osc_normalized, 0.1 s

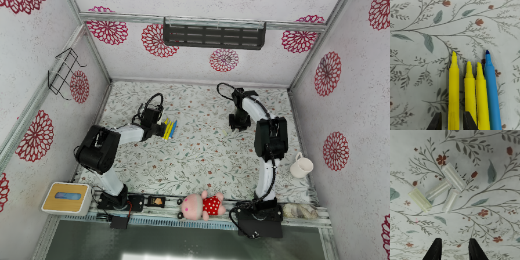R 386 -215 76, -2 0 -100, 0 -100 0, 30. L 389 183 55, 61 -14 -78, -23 -97 -1, 23. Camera -193 -28 983, 53 3 -85, 6 -100 1

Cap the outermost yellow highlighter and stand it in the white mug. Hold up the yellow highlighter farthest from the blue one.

[-0.008, -0.001, -0.003, 0.000, 0.000, 0.000, 0.39, 0.000, 0.003, -0.004, -0.006, 0.004, -0.004, 0.51]
